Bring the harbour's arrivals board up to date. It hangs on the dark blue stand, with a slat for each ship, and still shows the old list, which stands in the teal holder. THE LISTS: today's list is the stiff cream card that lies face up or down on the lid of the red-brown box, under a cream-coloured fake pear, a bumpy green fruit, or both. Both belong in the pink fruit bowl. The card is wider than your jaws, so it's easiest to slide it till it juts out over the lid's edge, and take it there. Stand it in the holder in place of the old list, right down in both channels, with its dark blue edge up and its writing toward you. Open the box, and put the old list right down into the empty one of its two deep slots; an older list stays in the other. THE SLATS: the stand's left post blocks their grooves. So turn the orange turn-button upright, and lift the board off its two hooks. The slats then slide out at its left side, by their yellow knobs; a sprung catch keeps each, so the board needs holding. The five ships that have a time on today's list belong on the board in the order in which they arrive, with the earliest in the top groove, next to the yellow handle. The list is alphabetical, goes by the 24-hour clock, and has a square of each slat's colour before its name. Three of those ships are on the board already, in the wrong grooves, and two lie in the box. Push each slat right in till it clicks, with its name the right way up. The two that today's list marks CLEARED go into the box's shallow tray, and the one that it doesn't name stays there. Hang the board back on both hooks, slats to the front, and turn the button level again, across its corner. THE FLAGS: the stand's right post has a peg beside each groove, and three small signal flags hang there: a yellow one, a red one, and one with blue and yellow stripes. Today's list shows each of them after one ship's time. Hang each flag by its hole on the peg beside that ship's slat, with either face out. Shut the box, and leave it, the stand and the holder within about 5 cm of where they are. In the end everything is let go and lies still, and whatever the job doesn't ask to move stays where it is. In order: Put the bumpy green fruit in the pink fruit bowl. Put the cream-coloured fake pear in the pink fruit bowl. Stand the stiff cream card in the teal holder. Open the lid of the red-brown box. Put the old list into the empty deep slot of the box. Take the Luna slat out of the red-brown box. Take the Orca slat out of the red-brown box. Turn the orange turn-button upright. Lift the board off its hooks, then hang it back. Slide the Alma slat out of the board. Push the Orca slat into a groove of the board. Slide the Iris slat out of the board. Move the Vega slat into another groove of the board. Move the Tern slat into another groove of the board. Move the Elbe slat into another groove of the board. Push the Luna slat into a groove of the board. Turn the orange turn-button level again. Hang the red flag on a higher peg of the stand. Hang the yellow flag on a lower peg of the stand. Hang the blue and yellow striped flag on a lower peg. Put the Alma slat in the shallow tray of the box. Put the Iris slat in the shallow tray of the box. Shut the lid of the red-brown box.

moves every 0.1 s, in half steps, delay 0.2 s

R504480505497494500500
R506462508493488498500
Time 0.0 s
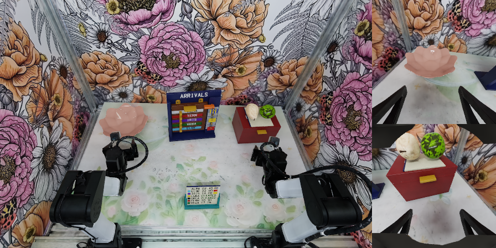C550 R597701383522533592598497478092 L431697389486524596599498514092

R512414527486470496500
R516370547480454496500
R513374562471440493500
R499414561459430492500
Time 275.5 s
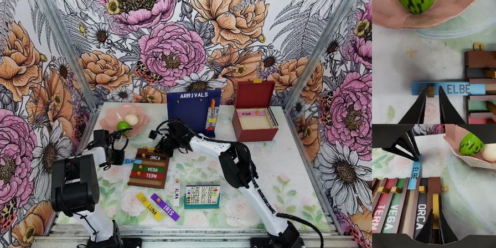C550 R468717391422562508511501599010 L424720379509587548599499485020

R503502503 L593512479496496483500
R503502503 L610512478495500475500
R503502503 L622512477495504470500
R503502503 L624510479494506468500
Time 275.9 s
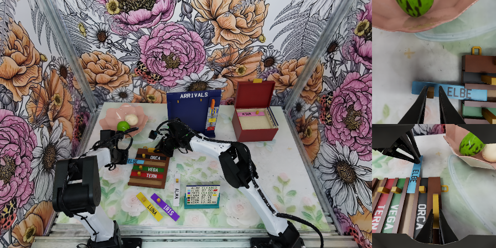C550 R468717391422562508511501599010 L427720380503587549599502490020

R503502503 L578504486497492479500
R503502503 L539500496501486489500
R504502505 L526500496502486493500
R504502505 L519500497503488497500
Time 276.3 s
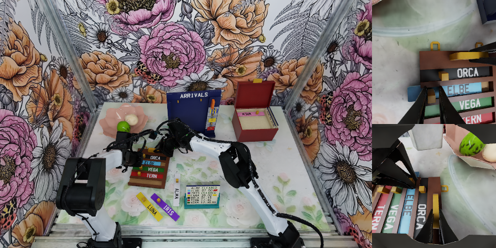C550 R468717391422562508511501599010 L447721377520587545598487482020

R504502505 L516500500504488499500
R503502503 L523500499504490499500
R503502503 L527500498504492499500
R503502503 L517500499504494499500
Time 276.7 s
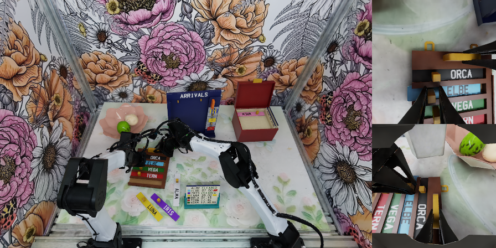C550 R468717391422562508511501599010 L451721377520587545598485485020

R503502503 L508500501503494497500
R503502503 L508500501503496497500
R503502503 L507500499503496497500
R504502505 L507498499503496497500
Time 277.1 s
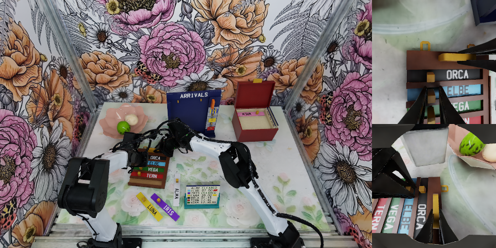C550 R468717391422562508511501599010 L453721377519587545598486486020

R504502505 L508498501503496497500
R504502505 L507500499503496497500
R503502503 L507500499
R503502503 L507500499
R504502505 L507498499
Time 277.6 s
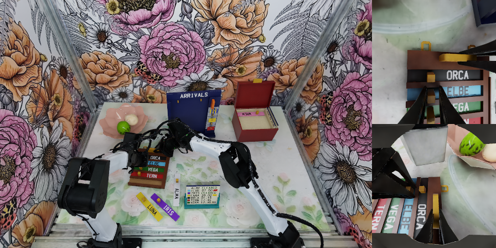C550 R468717391422562508511501599010 L453721377518587546598486488020

R504502505 L507500499
R504502505 L507500499
R503502503 L507498499
R503502503 L499492496500502497506
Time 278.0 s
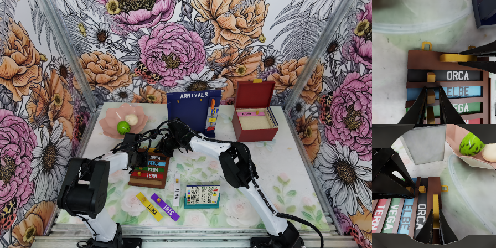C550 R468717391422562508511501599010 L453721377517587546598486489020

R503502503 L491486489500502497506
R503502503 L488470486
R504502505 L483454486
R504502505 L488442468500508503500
R504502505 L492434454501516504500
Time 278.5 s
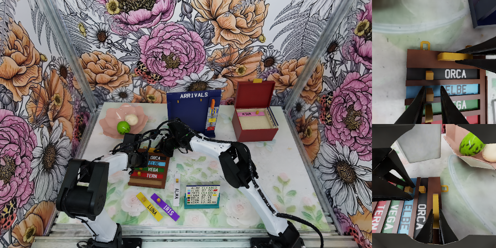C550 R468717391422562508511501599010 L454720376519586547598485489025

R503502503 L502434412503538510500
R503502503 L502446370506556519500
R504502505 L495486334503568529500
R504502505 L490512322503574531500
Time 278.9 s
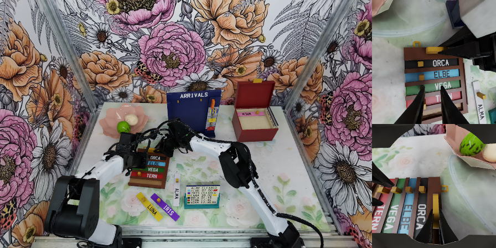C550 R468717391422562508511501599010 L457709367527584547596483476025

R504502505 L486538339503570531500
R503502503 L481548357502562530500
R504502505 L480542399502546527500
R504502505 L477530430501534523500
